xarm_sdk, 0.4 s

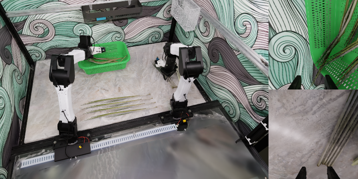R 256 -338 76, 4 0 -100, 45 -90 2, 32. L 563 134 172, 86 -8 -50, -49 8 -87, 35. Camera -509 94 929, 63 -17 -75, -26 -97 0
right.set_servo_cartesian([255.8, -338.0, 75.9, 178.8, -2.0, 26.5])
right.set_gripper_position(291)
left.set_servo_cartesian([563.3, 133.8, 171.5, -120.0, 2.1, -96.2])
left.set_gripper_position(318)

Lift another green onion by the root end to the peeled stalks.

right.set_servo_cartesian([234.2, -278.0, 74.8, 179.7, 0.0, 47.3])
right.set_gripper_position(292)
left.set_servo_cartesian([508.1, 167.7, 194.0, -117.6, -20.4, -99.4])
left.set_gripper_position(389)
